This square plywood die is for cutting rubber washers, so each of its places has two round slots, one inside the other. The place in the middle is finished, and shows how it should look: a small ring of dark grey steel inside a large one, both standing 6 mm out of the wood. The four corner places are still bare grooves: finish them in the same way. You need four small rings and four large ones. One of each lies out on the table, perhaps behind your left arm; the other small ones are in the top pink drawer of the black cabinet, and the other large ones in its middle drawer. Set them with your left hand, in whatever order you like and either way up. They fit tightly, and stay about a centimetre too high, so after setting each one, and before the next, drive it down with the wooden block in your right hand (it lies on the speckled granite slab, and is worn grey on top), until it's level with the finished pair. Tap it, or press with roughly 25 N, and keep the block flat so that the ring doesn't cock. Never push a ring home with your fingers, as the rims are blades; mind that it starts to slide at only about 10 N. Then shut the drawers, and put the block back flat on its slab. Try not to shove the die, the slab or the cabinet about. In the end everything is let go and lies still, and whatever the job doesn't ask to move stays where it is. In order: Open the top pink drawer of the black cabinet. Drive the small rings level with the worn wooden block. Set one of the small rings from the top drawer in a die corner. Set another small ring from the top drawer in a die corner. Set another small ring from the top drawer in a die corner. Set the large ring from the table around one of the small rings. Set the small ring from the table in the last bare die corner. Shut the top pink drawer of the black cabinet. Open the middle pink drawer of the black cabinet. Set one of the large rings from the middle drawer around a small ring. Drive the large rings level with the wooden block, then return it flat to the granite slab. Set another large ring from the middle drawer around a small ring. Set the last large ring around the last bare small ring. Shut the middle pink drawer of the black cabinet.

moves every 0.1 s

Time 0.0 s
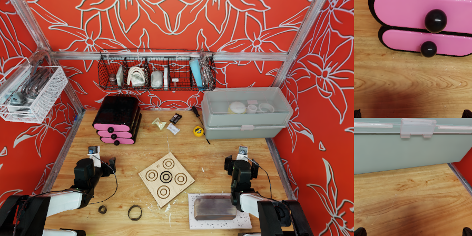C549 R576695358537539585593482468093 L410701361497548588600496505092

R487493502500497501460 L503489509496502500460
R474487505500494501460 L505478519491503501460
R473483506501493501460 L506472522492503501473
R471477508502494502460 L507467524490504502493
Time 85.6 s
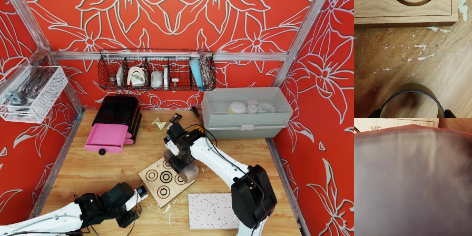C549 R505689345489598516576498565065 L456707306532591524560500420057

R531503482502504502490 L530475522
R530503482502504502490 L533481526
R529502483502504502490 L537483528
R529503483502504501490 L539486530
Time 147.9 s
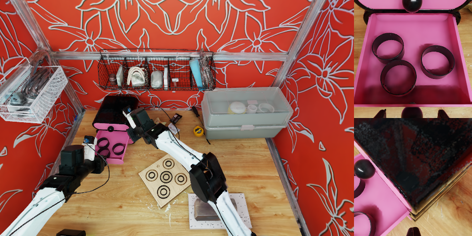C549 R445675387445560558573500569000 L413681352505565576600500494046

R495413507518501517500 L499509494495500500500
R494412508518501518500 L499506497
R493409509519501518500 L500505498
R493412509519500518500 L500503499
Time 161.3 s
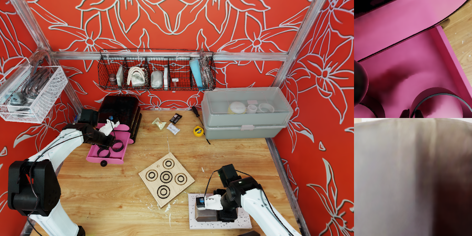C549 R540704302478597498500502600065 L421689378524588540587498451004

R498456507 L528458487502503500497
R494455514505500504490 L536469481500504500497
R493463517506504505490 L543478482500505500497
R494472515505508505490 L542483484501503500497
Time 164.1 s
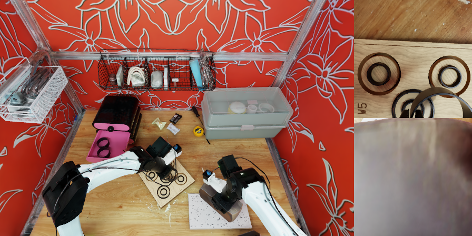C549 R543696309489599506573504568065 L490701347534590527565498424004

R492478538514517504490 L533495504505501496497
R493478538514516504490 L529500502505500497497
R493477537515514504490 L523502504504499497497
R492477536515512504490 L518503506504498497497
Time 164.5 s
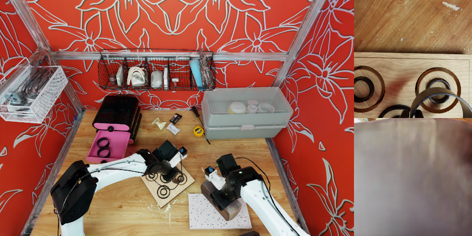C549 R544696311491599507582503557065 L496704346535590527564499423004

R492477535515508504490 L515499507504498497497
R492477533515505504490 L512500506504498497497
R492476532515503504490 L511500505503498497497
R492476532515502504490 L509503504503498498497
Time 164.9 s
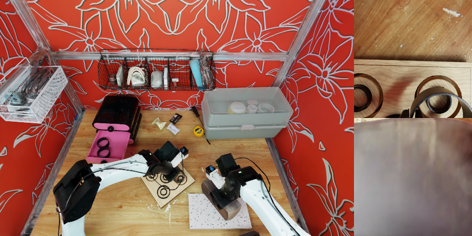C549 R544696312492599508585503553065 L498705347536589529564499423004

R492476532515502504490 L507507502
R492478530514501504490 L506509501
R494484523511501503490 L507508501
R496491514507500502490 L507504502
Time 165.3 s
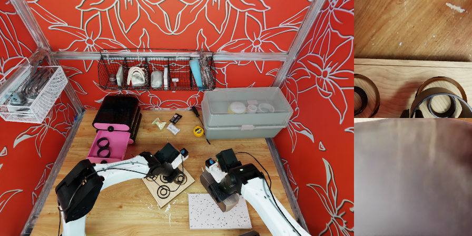C549 R542691319489598518585500552065 L498708347536589529564499423004

R498496507504500501490 L508500502
R500498503 L507498502
R500498502 L507498502
R499498502 L506498502
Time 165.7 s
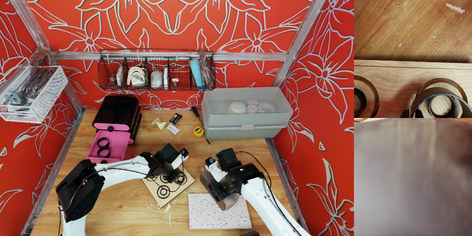C549 R542691319489598519585499552065 L498709347536589529564499424004

R499498502 L506498502
R500498502 L505498502
L504498502
L503497502
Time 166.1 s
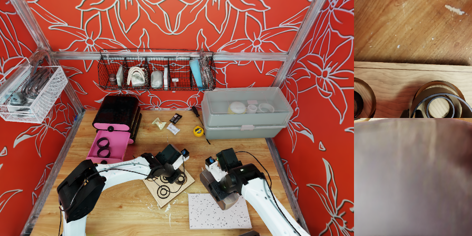C549 R542691320489597520585499552065 L499709347536588530565500424004

L502497502
L502497502
L502497502
L502497501
L502497501
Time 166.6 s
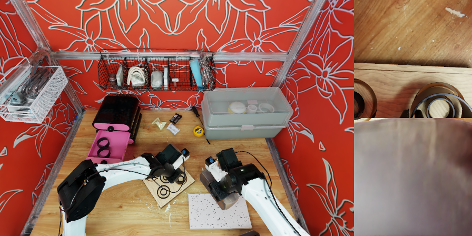C549 R542691320489597520585499552065 L499708347536588531565500424004

hold
hold
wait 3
L501501499
L502502499
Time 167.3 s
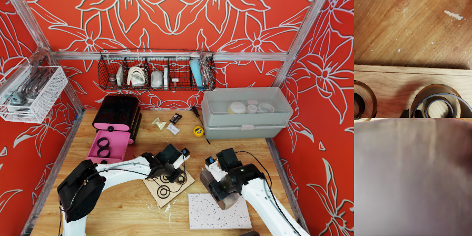C549 R542691320489597520585499552065 L500708348536588531565500424004

L502503499
L501504500
L500503500
L500503501
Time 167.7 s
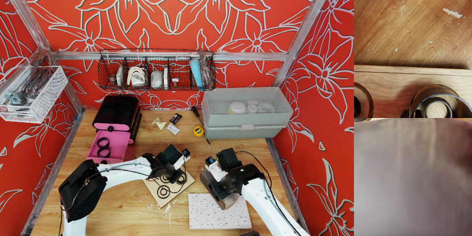C549 R542691320489597520585499552065 L500709347536588531565500424004

L500502501
L500502501
hold
hold
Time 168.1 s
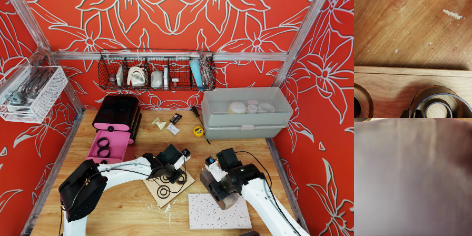C549 R542691320489597520585499552065 L500709347536588531565500424004

hold
L499502500
L499502499
L499502499
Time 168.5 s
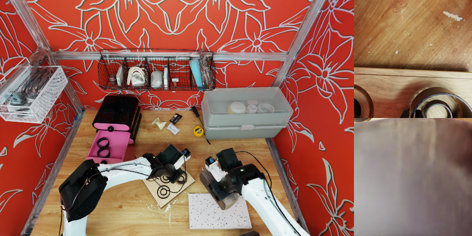C549 R542691320489597520585499552065 L500709348537588531565500424004

L498502499
L498502499
L498502499
L498502499
L498502499
L499502499
L499501499
L499501499
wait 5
L500501500
L500503499
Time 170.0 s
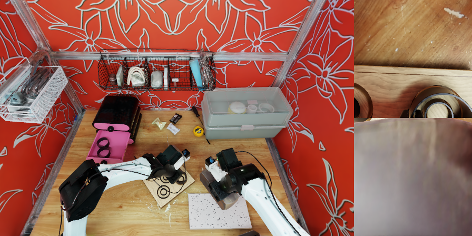C549 R542691320489597520585499552065 L500710347536588531565500424004

L500505499
L500505499
L501504500
L501503500
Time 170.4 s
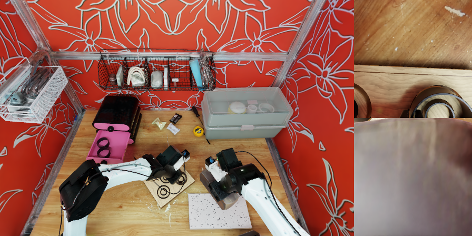C549 R542691320489597520585499552065 L500711347536588531565500424004

L500503499
L500502499
L500502499
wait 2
L500501500499500501514
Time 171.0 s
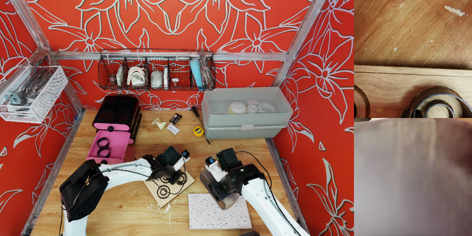C549 R542691320489597520585499552065 L500711347536588531565500424005

L500501500499500501510
L500501500499500501507
hold
L500497500
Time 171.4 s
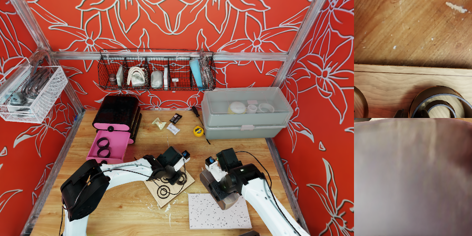C549 R542691320489597520585499552065 L500712347536588530565500424014

L500497500
L501486501501500499500
L501475502
L497462503
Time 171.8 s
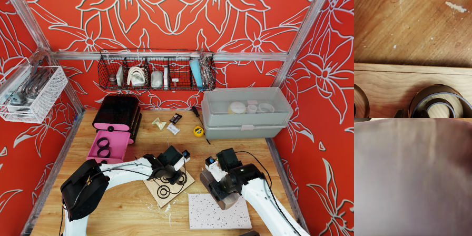C549 R542691320489597520585499552065 L500711347535589530565500424014

L492451503501498498500
R492499504500499500490 L478451505500495499500
R484499508500498500490 L466456506499491499500
R478498512500497500490 L456466509498488500500
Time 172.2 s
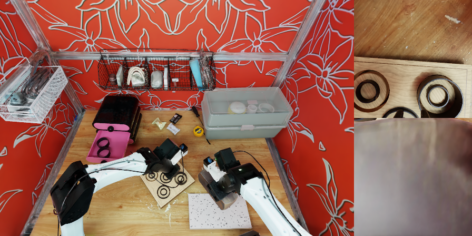C549 R539691320488597519584499555065 L495699349534589531569499427014

R470496518501497500490 L452474508497487501540
R466495522502497500490 L451478506496488501540
R463494524502497500490 L451480503496488502540
R475496519 L463486500497491502524
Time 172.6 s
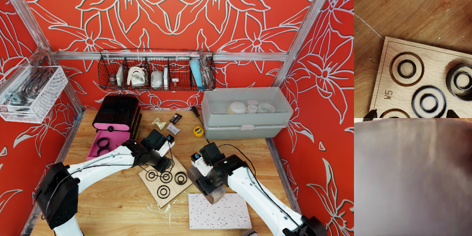C549 R528689325486597519579499561065 L482692353529590533578498437068

R476496519502500500490 L464486499496492501514
R475497518501499499490 L461486499496491501500
R468497520500498498490 L453482502496489501500
R475497514 L464483500498491500500
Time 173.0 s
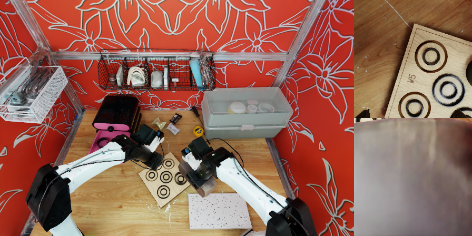C549 R519689331485597519577499564065 L471689355523592533584498445076

R475497514501499499490 L465484499497492500500
R475496515501499499490 L463485499497491500500
R469496519501498498490 L456484502496489501500
R476498514 L466484502498492500500
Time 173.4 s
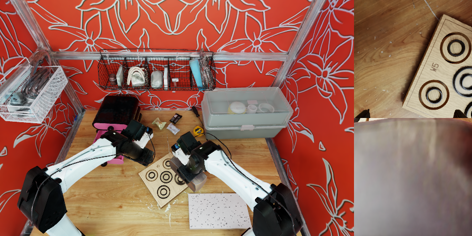C549 R510688336484597519574499567065 L459687357518593531589498455076

R482498510501499499490 L467482502499492499500
R488499508500499498490 L466482502499492499500
R487500509 L458481504499490500500
R489501507 L467482503500492499500
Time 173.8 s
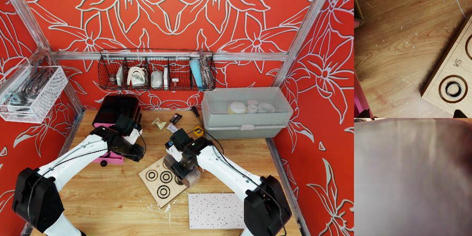C549 R504688339484597519572499569065 L448685359513595530594498465076

R494505503 L468484502500493500500
R498508501 L466485502499492500500
R499511502 L459485504499491500500
R499512502 L467486503500493500500
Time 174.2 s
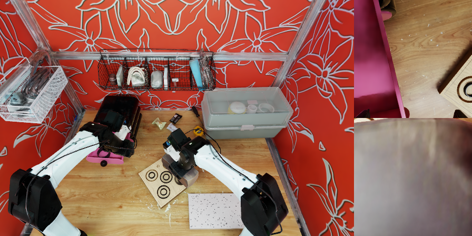C549 R503688340484597519572499570065 L437684362509595529597498475076

R500510502 L468490502499493500500
R502509500 L466491502498493500500
R503508499 L459491504498491501500
R503508499 L467493503498493501500
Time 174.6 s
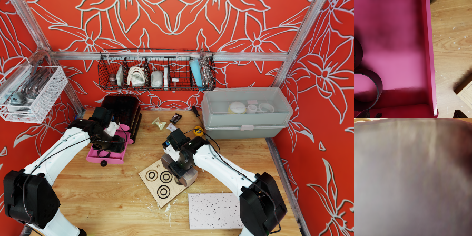C549 R502689341483597519572499570065 L426681364506596529599498486076

R503508499 L468498502497493501500
R503508498 L465502502495493501500
R503507498 L462503503495491502500
R502504498 L464505503496492501500
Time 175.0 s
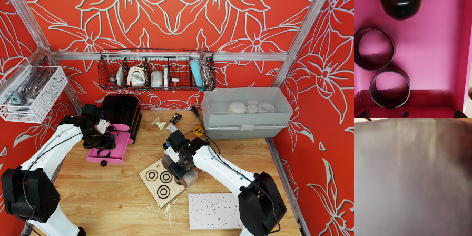C549 R503691340485597519573498569065 L415681366502597526600499496076

L474508501497494501500
L483513499497498501500
L488515499
L491517499
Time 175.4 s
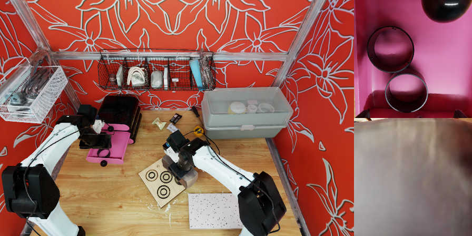C549 R503691340485597519573498569065 L410684366500597524600499500076

L493514498
L494513499
L495512499
L495514499
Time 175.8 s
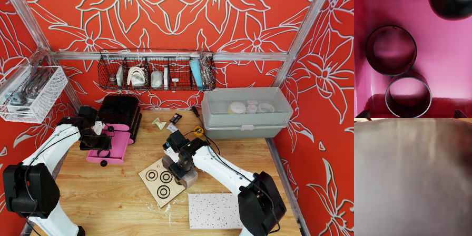C549 R503691340485597519573498569065 L410687367500597524600500500076

L495515498
L495515498
L495513498
L496510499
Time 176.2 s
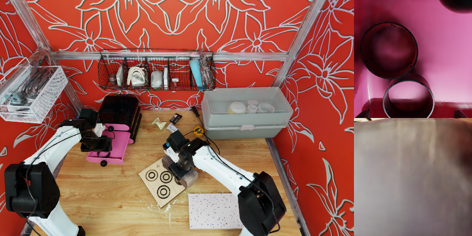C549 R503691340485597519573498569065 L410689366500597524600500500076

L496507499
L496506498
L496506498
L496506497
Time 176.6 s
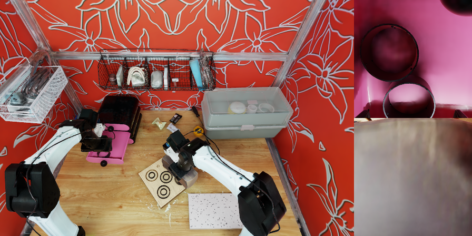C549 R503691340485597519573498569065 L409690367500597524600500500076

L497505497
L498503498
hold
hold
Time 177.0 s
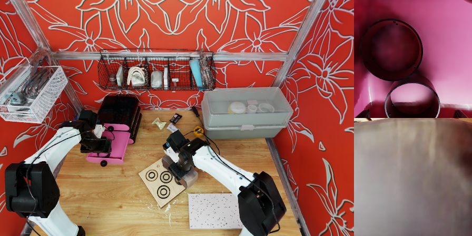C549 R503691340485597519573498569065 L409691366500597523600500499076

hold
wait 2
L500504500
L499507500
L499509500
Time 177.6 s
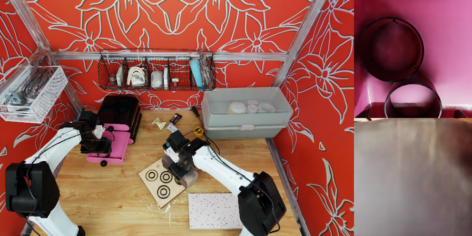C549 R503691340485597519573498569065 L408693366500597523600500500076

L499507501
L500507502
L501508502
L501510502
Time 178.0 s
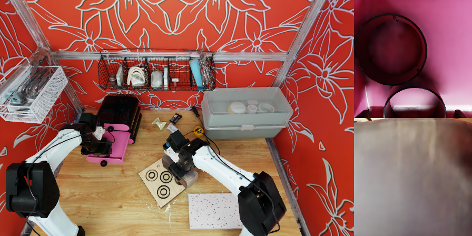C549 R503691340485597519573498569065 L408695365500597523600500500076

L501508502
L501505502
L501502502
hold
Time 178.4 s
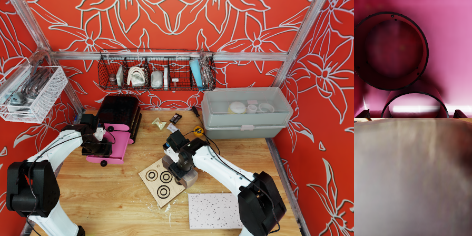C549 R503691340485597519573498569065 L408696366500597523600500500076

hold
hold
hold
R500515501 L501501500500500500468
R500529501 L501501500500500500468
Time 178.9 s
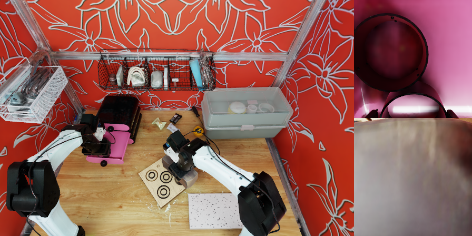C549 R503692340485597519573498569065 L408696366500597523600500500059

R500544501 L500500500500500500484
R500540500 L500500500500500500488
R504539496497499497490 L500500500500500500488
R508538492494499495490 L500500500500500500488
